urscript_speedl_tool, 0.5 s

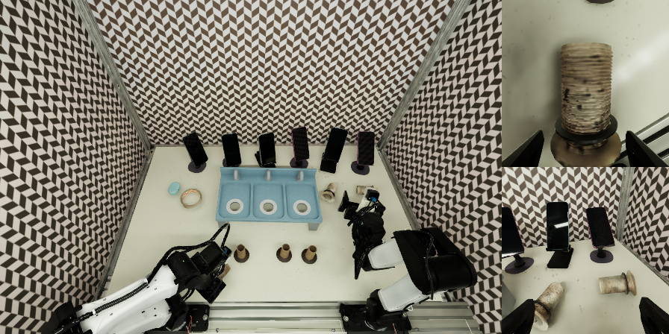R 389 765 478, 23 10 97, 97 2 -24, 94. L -141 858 212, 11 98 13, 77 0 -64, 75. Camera 892, -1 78 63, 100 1 0

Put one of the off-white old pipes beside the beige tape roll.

speedl(in_tool([0.000, 0.000, 0.000, 0.00, 0.00, 0.00]), a=5) # right
rq_move(0) # right
speedl(in_tool([0.000, 0.000, 0.003, 0.00, 0.00, 0.00]), a=5) # left
rq_move(53) # left
